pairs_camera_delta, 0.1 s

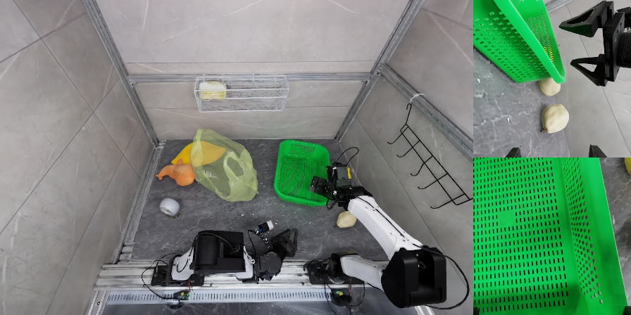R 383 134 852, 12 5 99, 93 34 -13, 90. L 216 296 758, 65 -56 52, 35 -39 -85, 45. Camera 883, 0 -64 -77

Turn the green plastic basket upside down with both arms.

R: position x=-17 y=-29 z=+18 rotation rx=+1.4 ry=+3.4 rz=-1.8 grip=-1 | L: position x=+10 y=-2 z=+12 rotation rx=-1.7 ry=-0.1 rz=-5.5 grip=+1
